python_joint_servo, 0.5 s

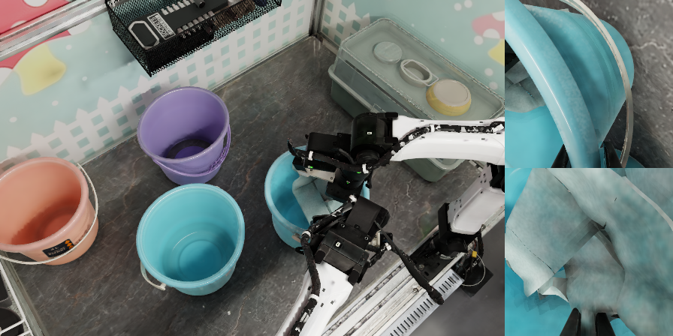R joints 42 90 79 -77 8 13, 228 -137 147, 13 -9 -99, 47 -87 14, 9. L joints -72 87 74 -49 -18 61, 172 -26 170, 45 -32 -83, -67 49 -56, 17. Camera 7 286 962, 41 -32 -86, -62 -79 0
right.servo_j([0.726, 1.576, 1.382, -1.350, 0.145, 0.221])
right.gripper.move(0.009)
left.servo_j([-1.249, 1.518, 1.295, -0.856, -0.323, 1.061])
left.gripper.move(0.017)

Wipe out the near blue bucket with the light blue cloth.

right.servo_j([0.725, 1.575, 1.374, -1.355, 0.142, 0.218])
right.gripper.move(0.000)
left.gripper.move(0.003)
